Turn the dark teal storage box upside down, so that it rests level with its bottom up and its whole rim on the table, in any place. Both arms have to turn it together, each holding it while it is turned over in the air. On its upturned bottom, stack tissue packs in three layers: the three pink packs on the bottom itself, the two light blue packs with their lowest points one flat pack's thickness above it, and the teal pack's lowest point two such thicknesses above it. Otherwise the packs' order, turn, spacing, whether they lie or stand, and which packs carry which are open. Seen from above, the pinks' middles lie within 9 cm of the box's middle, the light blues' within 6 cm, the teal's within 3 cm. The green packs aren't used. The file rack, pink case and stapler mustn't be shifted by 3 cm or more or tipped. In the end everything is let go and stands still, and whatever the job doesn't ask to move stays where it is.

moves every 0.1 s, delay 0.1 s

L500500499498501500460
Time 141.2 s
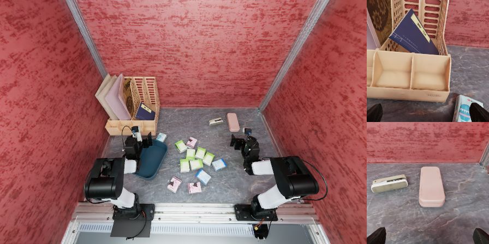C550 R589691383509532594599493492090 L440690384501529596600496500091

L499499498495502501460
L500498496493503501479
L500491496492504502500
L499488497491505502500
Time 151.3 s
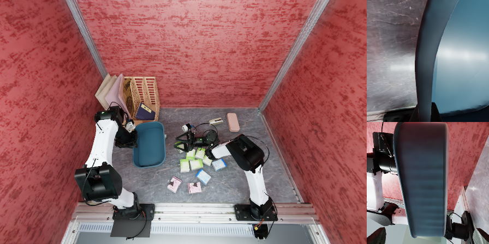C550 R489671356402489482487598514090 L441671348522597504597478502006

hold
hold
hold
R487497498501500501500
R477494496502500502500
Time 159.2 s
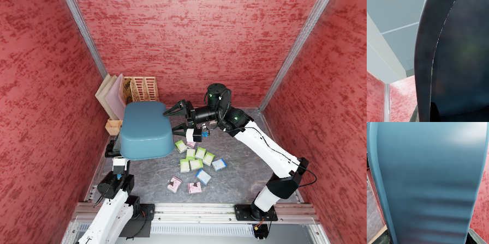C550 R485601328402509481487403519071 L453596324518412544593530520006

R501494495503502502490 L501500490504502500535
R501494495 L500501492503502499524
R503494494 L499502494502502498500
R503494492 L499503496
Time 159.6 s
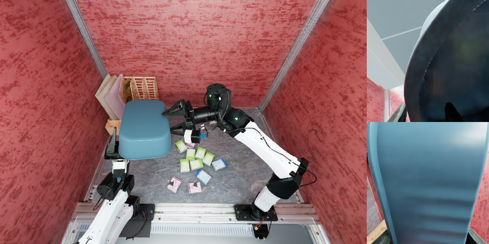C550 R484601329402509484488402517071 L454595322520411541593530520039

R504493493 L499503499
R505485495501498503490 L497506498
R505480496501499503490 L496509497
R504478498501499503490 L495511496
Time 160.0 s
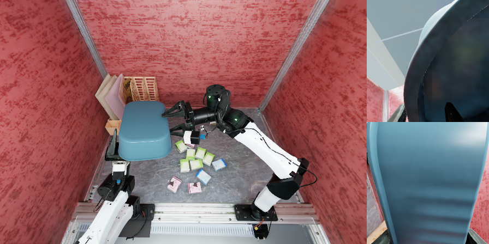C550 R484601328402509484488402517071 L454596321520410540594530519039

R503480499 L496509496
R501490502 L496505498
R499498505496499497490 L497505499
R497502507495499496490 L496506499
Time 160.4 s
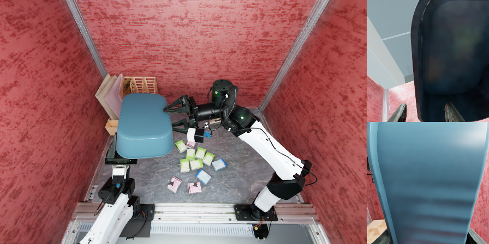C550 R486592326401505484493401512071 L454599319520410539594529518039

R496502508495499496490 L497508498
R497503507496499497490 L497507498
R497504506496499497490 L499504499
R498506506496499497490 L499502501
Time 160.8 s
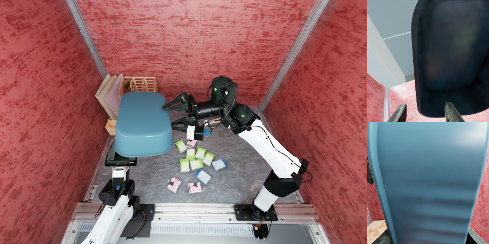C550 R485591326401506484492401513071 L453601319519410540594528518039

R497507506496499497490
R497507506497499497490
R497507507497499498490 L499501502
R497506506497499498490 L500501502
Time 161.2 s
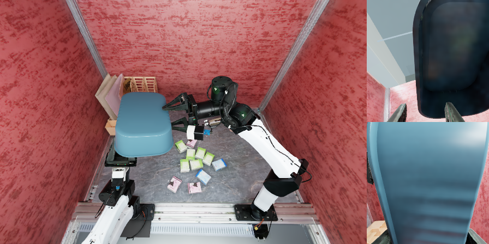C550 R485591326402506483491401514071 L453601318519410539594528518039

R498506506497499498490 L500501502
R499504504 L500501502
L500501502
R501499499
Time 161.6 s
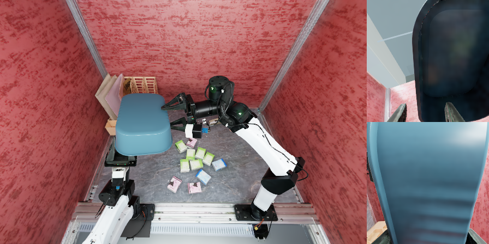C550 R484593328402508483489402516071 L453601319519410539594528519039

R501498499
R501498499
R501498499
hold
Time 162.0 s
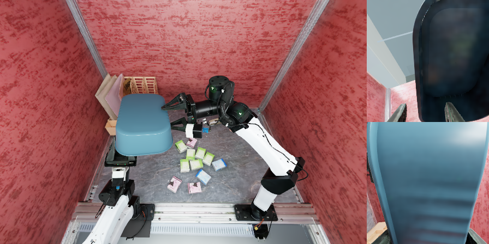C550 R484593328402508482489402517071 L453601319519410539594529519039

hold
R506508511501501500490 L493500506497495500500
R512516523501502500490 L486499512495490499500
R514525532502503499490 L480498516493487498500
R515527532504502500490 L478496516492487497500
